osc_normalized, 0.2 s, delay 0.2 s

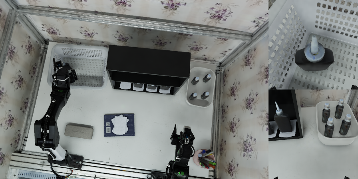R 295 -307 195, 91 -1 -42, -1 -100 0, 70. L 498 414 95, 67 35 -66, 46 -89 -1, 81. Camera 157 -62 1481, 22 4 -97, 20 -98 1

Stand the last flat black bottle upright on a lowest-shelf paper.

[0.000, 0.000, 0.000, 0.000, 0.000, 0.000, -0.49, 0.128, 0.043, -0.022, 0.022, -0.040, 0.049, -0.73]
